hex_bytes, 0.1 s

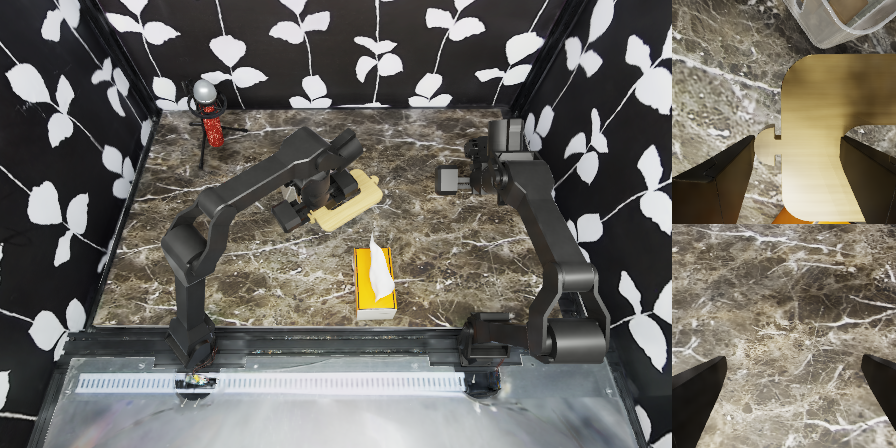R 292 681 489, 0 82 57, 100 0 0, 86. L -54 721 430, -5 99 10, 82 -2 57, 48. Camera 859, -1 87 49, 100 1 0

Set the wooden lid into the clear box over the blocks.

80080080080080080000093C88A7E57C9751613F52
